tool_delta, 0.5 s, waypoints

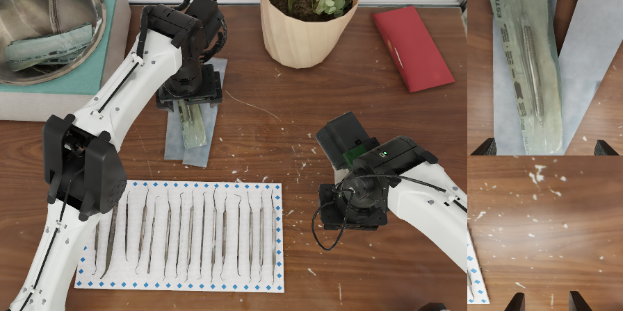R 195 762 208, -1 100 -1, 100 1 -2, 36. L -74 787 451, 3 100 4, 99 -3 11, 75. Camera 850, 1 92 40, 100 -1 0

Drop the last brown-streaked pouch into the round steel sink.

R500500500500500501501 L498497547504494501501
